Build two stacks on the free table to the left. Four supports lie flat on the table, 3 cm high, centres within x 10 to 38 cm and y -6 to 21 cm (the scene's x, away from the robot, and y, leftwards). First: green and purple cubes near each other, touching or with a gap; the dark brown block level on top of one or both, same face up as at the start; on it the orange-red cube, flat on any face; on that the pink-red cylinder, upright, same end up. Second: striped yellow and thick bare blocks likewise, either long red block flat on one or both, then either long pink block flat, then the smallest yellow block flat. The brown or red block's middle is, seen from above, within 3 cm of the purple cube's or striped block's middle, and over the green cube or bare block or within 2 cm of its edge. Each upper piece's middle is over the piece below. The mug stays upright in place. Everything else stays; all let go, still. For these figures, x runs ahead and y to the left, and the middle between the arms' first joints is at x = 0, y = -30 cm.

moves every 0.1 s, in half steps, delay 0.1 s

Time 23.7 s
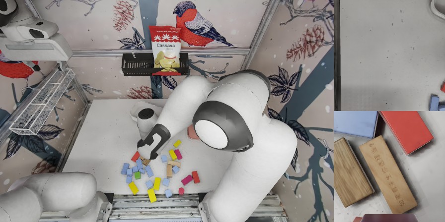C549 R467698353497600500450498586029e531563307 L392579364500600497600500500078e405557252

R412522516498488494500
R403522518500488493500
R424522515500490493500
R418524517500490493500
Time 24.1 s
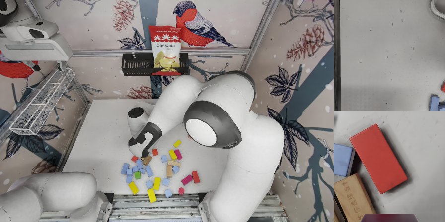C549 R456699355497600500446499584029e527566311 L392579364500600497600500500078e405557252

R415524517500490493500
R402522519500488493500
R422522516500490493500
R418524517500490493500
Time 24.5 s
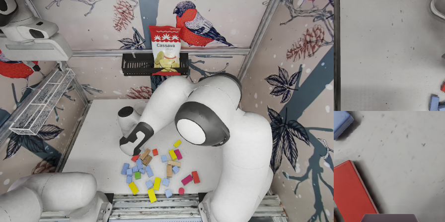C549 R445699356497600499442499582029e522570313 L392579364500600497600500500078e405557252

R414524519501490492500
R403524521502488493500
R422522519502490493500
R416524518502490493500
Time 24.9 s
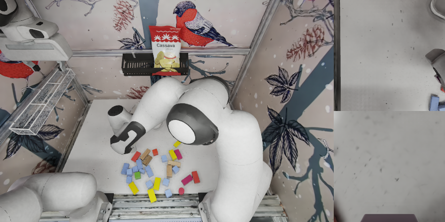C549 R433699357497600499439499579029e516574316 L392579364500600497600500500078e405557252

R414526519502490493500
R404524522502490493500
R423524521502492493500
R418530521502492493500
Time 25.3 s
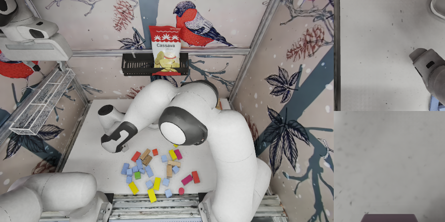C549 R422699357497600498436499577029e511580318 L392579364500600497600500500078e405557252

R414534522504490492500
R410536523504490492500
R423554521502490493500
R440568520502492493500
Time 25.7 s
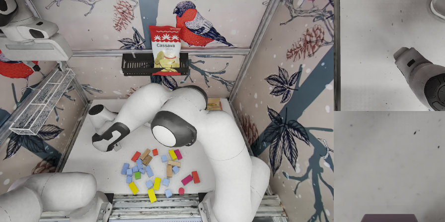C549 R411701358497600498433500574029e505587320 L392579364500600497600500500078e405557252

R463572521502494493500
R477572520505496494500
R487562520505496494500
R490552517506496495500
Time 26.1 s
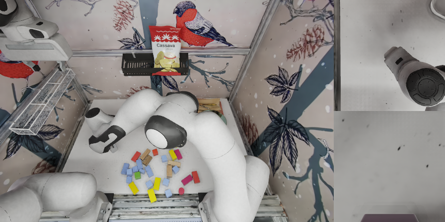C549 R407709359498600497432501574029e501593323 L392579364500600497600500500078e405557252

R492544516506496495500
R492534516508496497500
R492526516508496497500
R494522515508496497500
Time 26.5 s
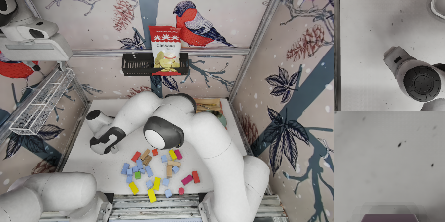C549 R407712359499600496432502573029e500596323 L392579364500600497600500500078e405557252

R494520515508498497500
R494520515508498497500
R494520515508498497500
R494526512506498498500
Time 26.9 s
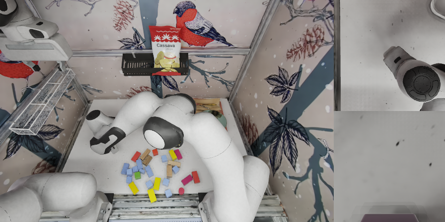C549 R407713360499600498431501573029e499597324 L392579364500600497600500500078e405557252

R496528508
R496524505
R498518504
R498512504
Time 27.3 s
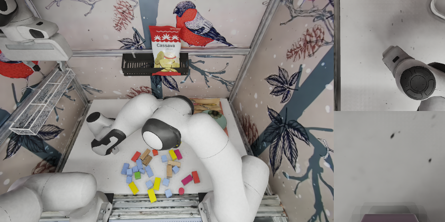C549 R407717361500600499431501572029e498599324 L392579364500600497600500500078e405557252

R498508501
R498506501
R498504501
R498504501
R501504502
R501504502
R501504502
R501504502
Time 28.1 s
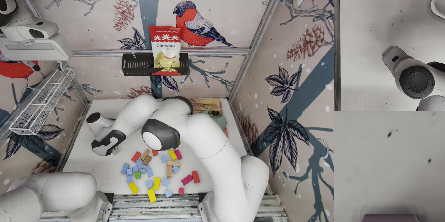C549 R406717361500600499431500572029e498600324 L392579364500600497600500500078e405557252

R501504502
R501504502
R501504502
R500504500
R500504500
R502504499
R502504499
hold
R502504499499500498530
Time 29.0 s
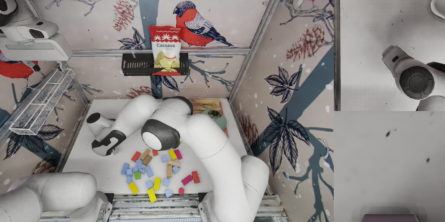C549 R406717361500600500431500572029e498601325 L392579364500600497600500500078e405557252

R502504499499500498530
R500502500500500500522
R496492501
R494484502
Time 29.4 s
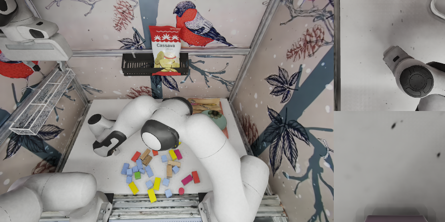C549 R407720361500600499431501572060e497601325 L392579364500600497600500500078e405557252

R496482501
R499486498
R503474498
R506462495
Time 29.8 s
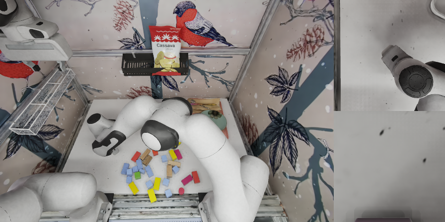C549 R405718361499600500431499572060e497601324 L392579364500600497600500500078e405557252

R509430496
R512404493
R550396483496494498495
R587396472492486499495
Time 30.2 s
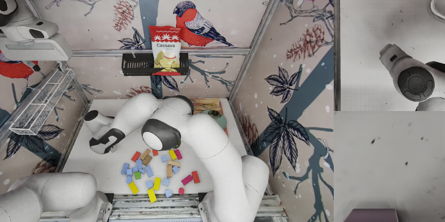C549 R404708362498600502431497572055e500596323 L392579364500600497600500500078e405557252

R618426464490480500492
R635454460488476501500
R637476459490476503500
R607490462490482503505
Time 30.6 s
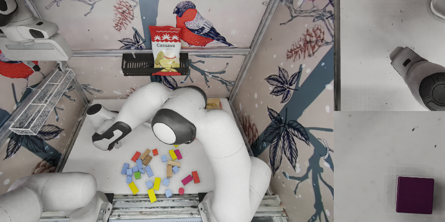C549 R417699360499600500425499566045e509584322 L392579364500600497600500500078e405557252

R601494461488482504500
R598490461489480506500
R604488459488478507500
R589486465490484507500
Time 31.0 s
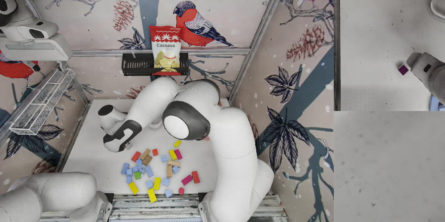C549 R430699356499600497419500559045e516577321 L392579364500600497600500500078e405557252

R595484466490484507500
R597482466490482507500
R607484462489478506500
R589486468491484504500
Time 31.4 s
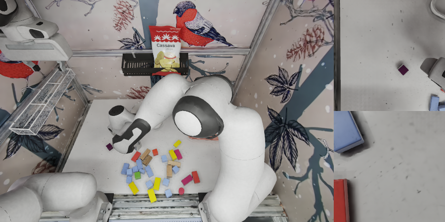C549 R443698353497600494414501551045e524571319 L392579364500600497600500500078e405557252

R593484467492484506500
R596484465492482506500
R607484462490480507500
R590486470492484506500
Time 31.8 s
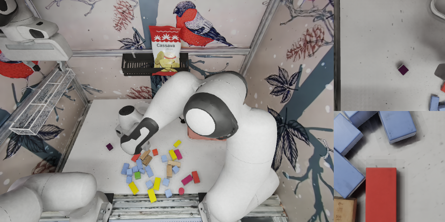C549 R452698350497599490411501545045e529567316 L392579364500600497600500500078e405557252

R594486472494484505500
R597486469494482505500
R606486465494480505500
R590488473496484505500
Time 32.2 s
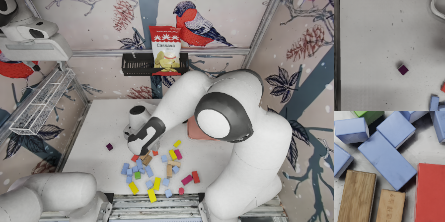C549 R464697347497599486407502537045e535563311 L392579364500600497600500500078e405557252

R595486473498484504500
R598486471496484505500
R606486468496480505500
R591488474498484504500
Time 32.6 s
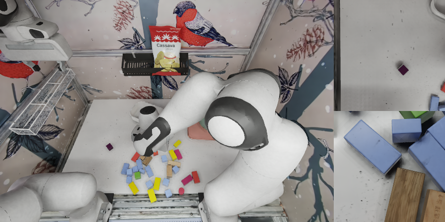C549 R475696344496598483404501529045e539560304 L392579364500600497600500500078e405557252

R594488475498484501500
R590488473497486502500
R588488471496486501500
R584488475496486501500
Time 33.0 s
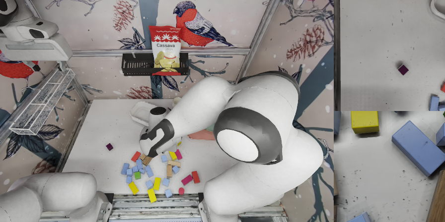C549 R485695341496598482403500522045e541557297 L392579364500600497600500500078e405557252

R572488479496488501500
R562490483497490502500
R554492485497492502500
R549492485497494502500
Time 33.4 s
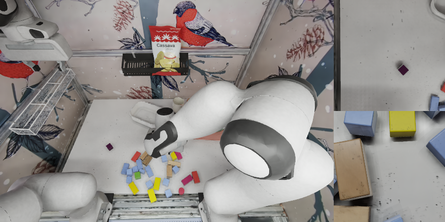C549 R493694340498598481401501517045e543556291 L392579364500600497600500500078e405557252

R545494486497496502500
R542494486497496502500
R539494485497496502500
R539492485495494504500
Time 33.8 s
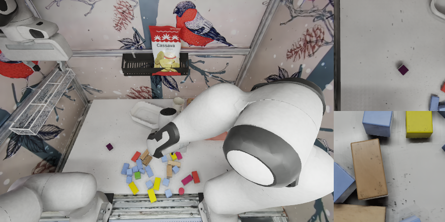C549 R496694339499598481401502515045e544555288 L392579364500600497600500500078e405557252

R533492487495496504500
R529492488
R523494490
R520496490
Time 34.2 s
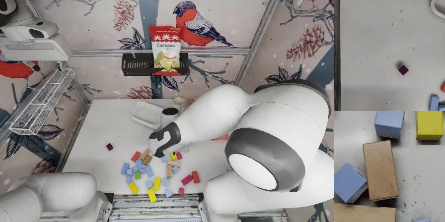C549 R498694339499598480401502514045e544555287 L392579364500600497600500500078e405557252

R519496488
R517496490
R517496492
R512496496
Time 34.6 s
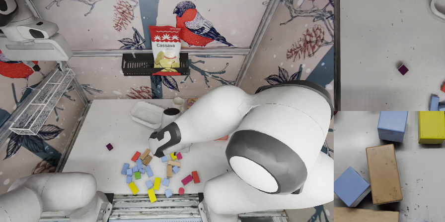C549 R499694337498598479401501514045e545555286 L392579364500600497600500500078e405557252

R507496500
hold
hold
hold
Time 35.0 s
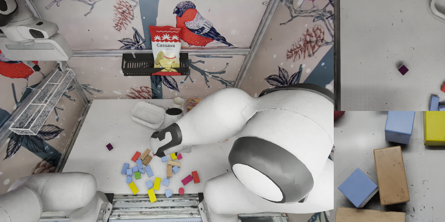C549 R501693337497598479401500513045e545555283 L392579364500600497600500500078e405557252

R497502500
R497504500
R497502500
R497502500
R497502500
R497502500
R497502500
R496512481
R494522459
R493534435
R493544418502496499500
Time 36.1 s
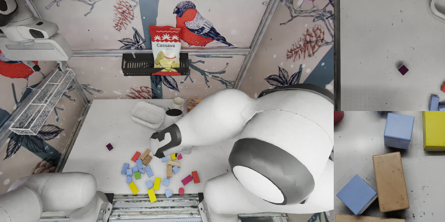C549 R500694333497597477401500514045e545555283 L392579364500600497600500500078e405557252

R492546416
R493554418504496499500
R494558429
R494558442
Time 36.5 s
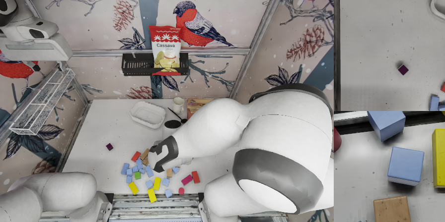C549 R500700321498598478401500512045e543555284 L392579364500600497600500500078e405557252

R494560459
R494558475
R492554486
R492542489
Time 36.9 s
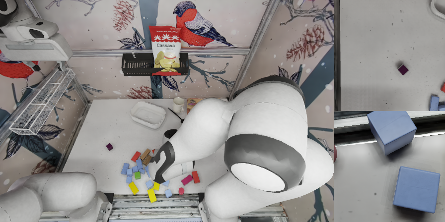C549 R500708317498598479401500511045e539557292 L392579364500600497600500500078e405557252

R491528494
R489516498
R488510504
R488506507
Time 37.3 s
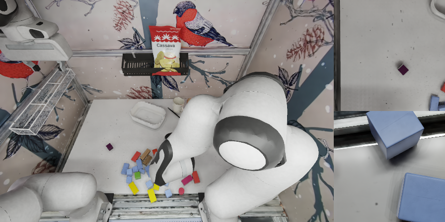C549 R500710315498597477401501512045e537558297 L392579364500600497600500500078e405557252

R489506506
R490506503
R492506499
R495506496
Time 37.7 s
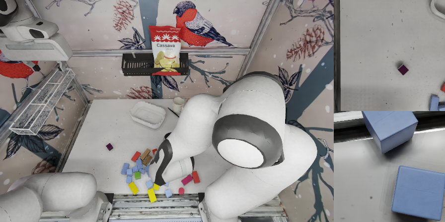C549 R499710316498598479401500512045e537558298 L392579364500600497600500500078e405557252

R498510497
R500514500
R500514500
R500516500
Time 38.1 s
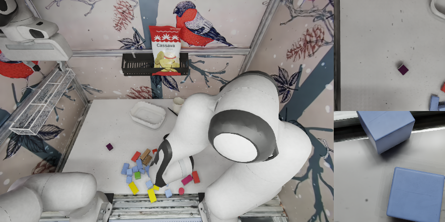C549 R499712316498598479401500512045e536560302 L392579364500600497600500500078e405557252

R500518500
R500516500
R500514500
R500508500
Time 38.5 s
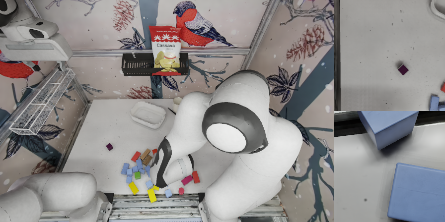C549 R499714316498598479401501512045e534561306 L392579364500600497600500500078e405557252

R500504500
R498500501500484500500
R500498503501468502500
R501496502500470500500
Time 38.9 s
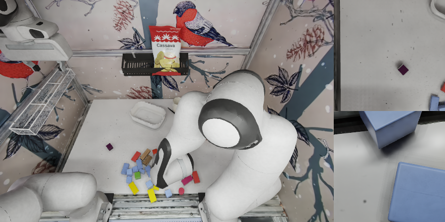C549 R499716316499598479400500506045e533562308 L392579364500600497600500500078e405557252

R503496500500480500500
R503494500500488500500
R503494500498492501500
R504494502498494501500
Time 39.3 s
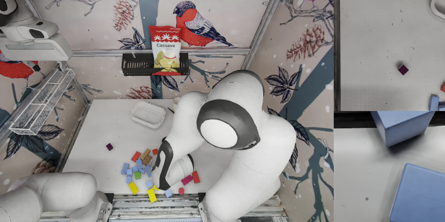C549 R498716316500598479400500500045e533562308 L392579364500600497600500500078e405557252

R505494504
R504494502
R504494502
R504494505
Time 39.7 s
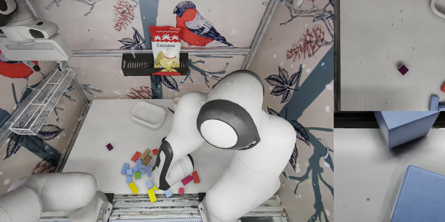C549 R499716316501598479400500498045e533562308 L392579364500600497600500500078e405557252

R502494503
R500494503
R500494500
R500494500
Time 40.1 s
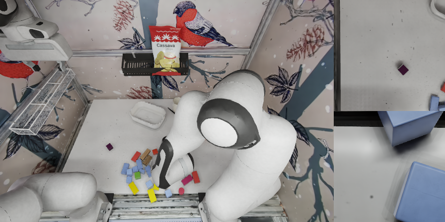C549 R499716316500598478400500497045e533562308 L392579364500600497600500500078e405557252

R500494500
R503496500
R503498500502500499495
R504500499502500499495
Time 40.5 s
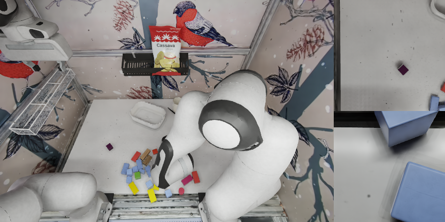C549 R498715316500598479400500498045e534562307 L392579364500600497600500500078e405557252

R503502498500500497495
R505502496500500497491
R503502498500500497491
R503502498502500499491
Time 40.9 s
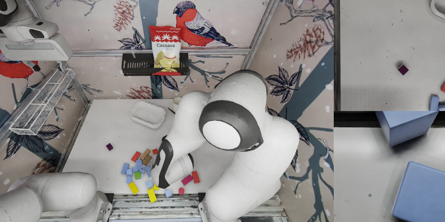C549 R499715316500598478400500498029e534562307 L392579364500600497600500500078e405557252

R502502499500500500491
R502500499500500500495
R502500499500500500495
R502488499500500500495
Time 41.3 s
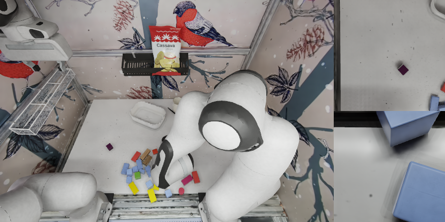C549 R499715316501598478400500498029e534561306 L392579364500600497600500500078e405557252

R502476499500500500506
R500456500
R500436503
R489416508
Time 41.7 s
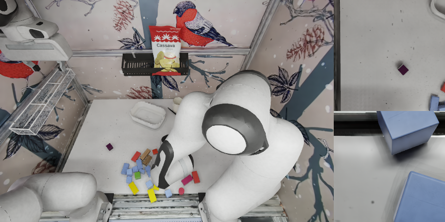C549 R499712315501597477400501498029e536559300 L392579364500600497600500500078e405557252

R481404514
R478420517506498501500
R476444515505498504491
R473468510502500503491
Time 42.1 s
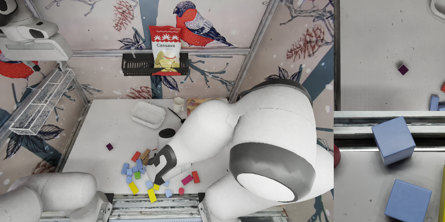C549 R497700317502598479400502497017e542556284 L392579364500600497600500500078e405557252

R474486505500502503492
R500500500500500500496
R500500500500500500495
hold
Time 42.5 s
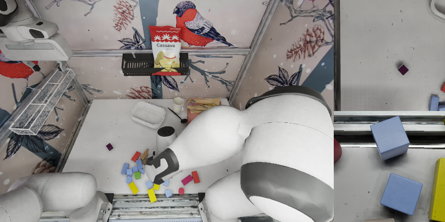C549 R496699317502598480400502496000e544555279 L392579364500600497600500500078e405557252

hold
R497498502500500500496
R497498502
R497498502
